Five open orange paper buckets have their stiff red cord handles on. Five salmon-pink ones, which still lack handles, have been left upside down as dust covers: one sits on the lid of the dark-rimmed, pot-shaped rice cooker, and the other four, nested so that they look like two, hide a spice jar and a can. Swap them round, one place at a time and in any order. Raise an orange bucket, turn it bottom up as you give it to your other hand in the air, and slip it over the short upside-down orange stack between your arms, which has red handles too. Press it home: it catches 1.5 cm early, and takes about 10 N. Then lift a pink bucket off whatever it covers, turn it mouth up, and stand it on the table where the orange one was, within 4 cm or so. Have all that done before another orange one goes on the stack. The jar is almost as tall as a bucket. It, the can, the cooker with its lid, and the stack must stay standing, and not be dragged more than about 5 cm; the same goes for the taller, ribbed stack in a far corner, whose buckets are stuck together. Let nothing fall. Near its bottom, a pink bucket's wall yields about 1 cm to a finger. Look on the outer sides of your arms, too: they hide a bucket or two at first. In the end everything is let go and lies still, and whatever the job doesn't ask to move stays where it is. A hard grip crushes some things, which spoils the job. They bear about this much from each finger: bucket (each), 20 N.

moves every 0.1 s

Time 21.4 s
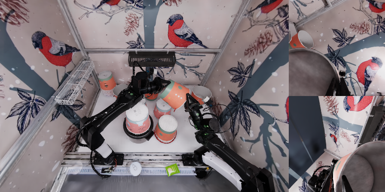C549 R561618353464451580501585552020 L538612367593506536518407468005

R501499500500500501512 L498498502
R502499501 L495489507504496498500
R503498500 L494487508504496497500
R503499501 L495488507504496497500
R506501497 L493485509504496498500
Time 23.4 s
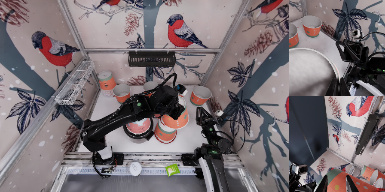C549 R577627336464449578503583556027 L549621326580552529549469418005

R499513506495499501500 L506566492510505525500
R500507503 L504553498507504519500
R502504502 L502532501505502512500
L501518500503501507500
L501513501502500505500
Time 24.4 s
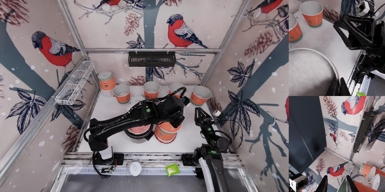C549 R577630338463452579501585552027 L550636325571564530550485414005

L499506501
L499502500
hold
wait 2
L500506500499500501500
L500513500
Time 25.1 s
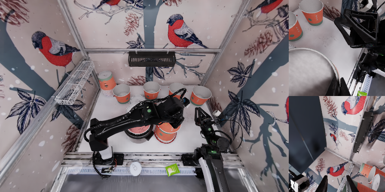C549 R577630338463452579501585552027 L550638325569566530550486415005

L500520499499500502500
L501520500
L502518500
L503518500501500495500
L503520500501500493500
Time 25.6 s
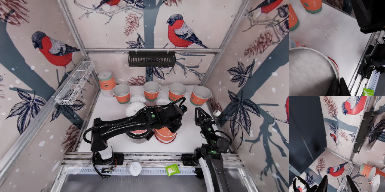C549 R577630338463451579501585553027 L549655325563573528551489415005

L503520500502500492500
L504520501502500491500
L506518501502500491500
L506508502502500491500
L506500502502500491500
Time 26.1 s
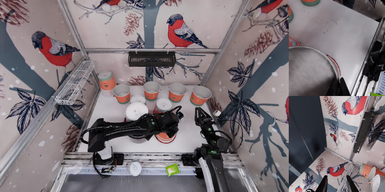C549 R577630338463451579501585553027 L549669324565571528550488414005

L504496501501500493523
L503496501501500495523
L501495501500499497514
L500496501
L499496500
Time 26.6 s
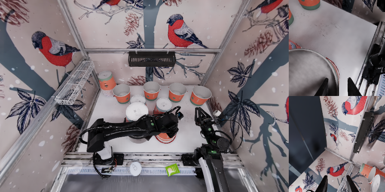C549 R577630338463451579501585553027 L550669325567568529550487414027

L499496500
L499502500
L500507500
L499515500
L499522500
L498527499
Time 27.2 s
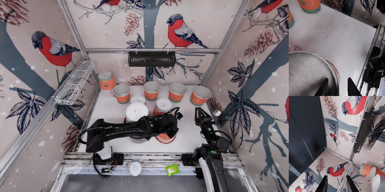C549 R577630338463451579501585553027 L551670325570564531550487414027

L497530499498500503500
L497526498497500504500
L496522498497500505500
L496520498497500506500
L496520498497500506500
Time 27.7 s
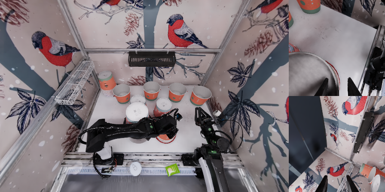C549 R577630338463451579501585553027 L551672325572563531549486414027

L496520498497500506500
L495520498497500506500
L496520498497500506500
L495520498497500506500
L495519498497500506500
L494519498497500506500
L493519498497500507500
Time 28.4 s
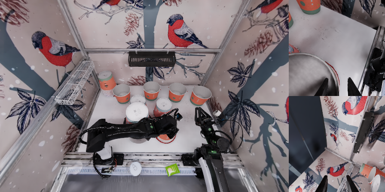C549 R577630338463451579501585553027 L552672325572562531549486414027

L493519498497500507500
L493519498497500507500
L493519497497500507500
L493511497497500507500
L493502497497500507500
L493485498497500507500
L493469498498500506500
L493461498498500503500
L497454499
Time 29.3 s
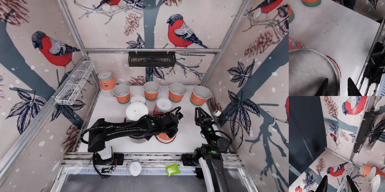C549 R577630338463451579501585553027 L549670325565570529551488415027

L501459500501501495500
L503466500502501494500
L504471500502501493500
L506470501502501492500
L507468502503501491500
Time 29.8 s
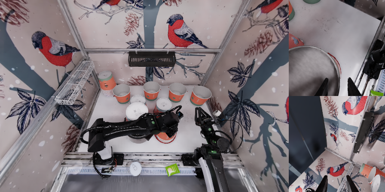C549 R577630338463451579501585553027 L548668324562573528552489415027

L508467502503501491500
L507469502503501491500
L505476502502500493500
L502483501502500495500
L501488500502500496500
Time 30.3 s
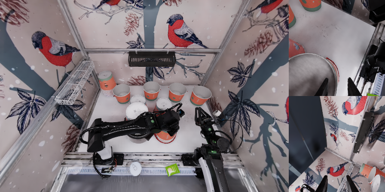C549 R577630338463451579501585553027 L550662325566569529551487415027

L501491500501500497500
L501495501
hold
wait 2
L495496502501499501500
L489490503
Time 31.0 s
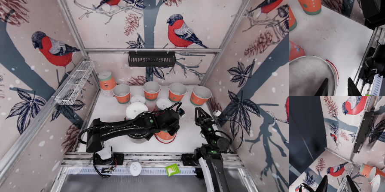C549 R577630338463451579501585553027 L550660325568567529550486415027

L474475507503497502500
L458463511504495504500
L443452517506492505500
L433450520507490506500
L425460520506489509500
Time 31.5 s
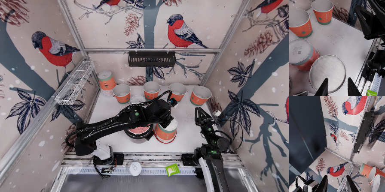C549 R577630338463451579501585553027 L535638330569561539556490417027

L421469519505489512500
L418480518504489513500
L416486516503489514500
L413495514502488515500
L412498512501487515500
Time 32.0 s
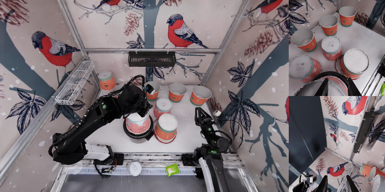C549 R577630338463451579501585553027 L503622339558560555569500428027

L417504508501487515500
L423507505500488514500
L444511501498492512500
L461512500497495511500
L483513498496500508500
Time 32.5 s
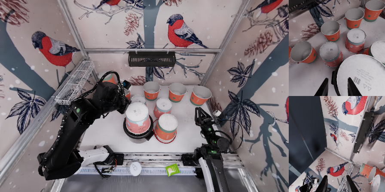C549 R577630338463451579501585553027 L476619342541562567581510442027

L494514498495501506500
L498512498495501504500
L500511498496501504500
L500510499496501503500
L500510500496500503500
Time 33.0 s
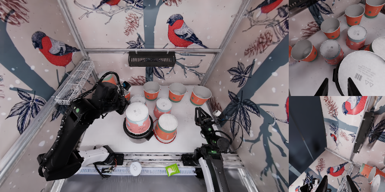C549 R577630338463451579501585553027 L475620341540564566579511440027

L500509500497500502500
L500507501497500502500
L500505501
L500504501
L501502500
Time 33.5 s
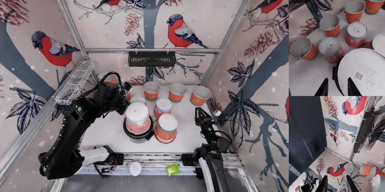C549 R577630338463451579501585553027 L475622342539567564579511440027

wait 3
L501504501
L501508502
L503517503
L506520504
L507518505
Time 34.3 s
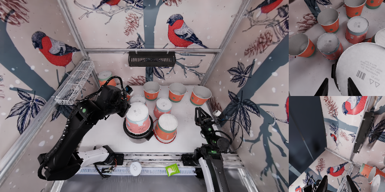C549 R577630338463451579501585553027 L475630341537570561579512439027

L508512507503500498500
L509508508504499497500
L508507509504499497500
L506506508504499497500
L504504508504499497500
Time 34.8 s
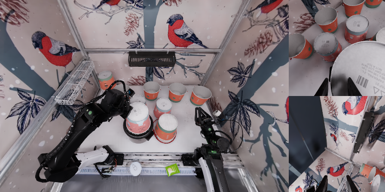C549 R577630338463451579501585553027 L478635343539568562578512439027

L503504506502499498500
L502504504
L502504503
L501504503
L501504502
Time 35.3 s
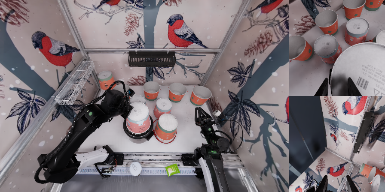C549 R577630338463451579501585553027 L478635344540566564578512439027

L501504502
L501504502
L500504501
L500504500
L500504500
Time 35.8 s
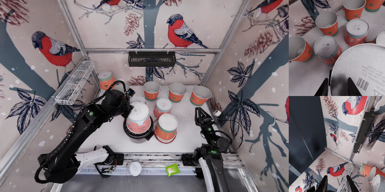C549 R577630338463451579501585553027 L479635344540565564579511439027

L499504500
L499503499
L499503499
L499503499
L499503499
L499503499
L499503499
L499502499
L499502499
L499502499
L499502499
L499501499
L499501499
L499501499499500501479
L499500498500500501479
L498499499500500501490
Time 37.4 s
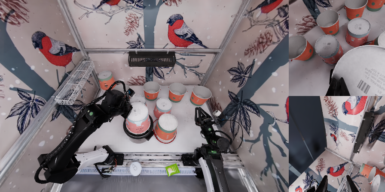C549 R577630338463451579501585553027 L478635344539566565579512440004

L500499498
hold
L501498498
L500499499
hold
L500495499
L500492499
L500486499
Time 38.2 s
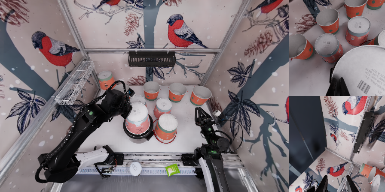C549 R577630338463451579501585553027 L478635344538568563579512440004

L501481500
L502479501503500498500
L502477502504500496500
L503477504506500495500
L504478505507500494500
